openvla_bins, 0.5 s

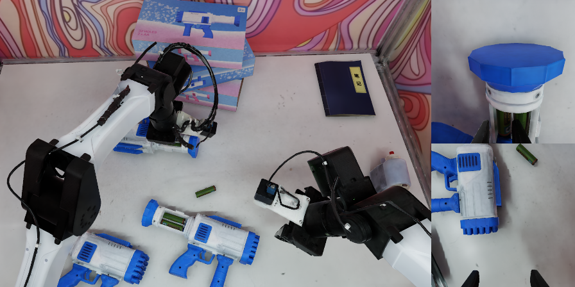R 131 154 669, -43 28 86, 40 -79 46, 45. L -110 -21 865, 4 36 93, -16 92 -35, 22. Camera 795, 2 -49 -87

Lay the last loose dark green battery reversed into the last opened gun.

128 128 128 128 128 128 124 135 130 93 123 115 110 59
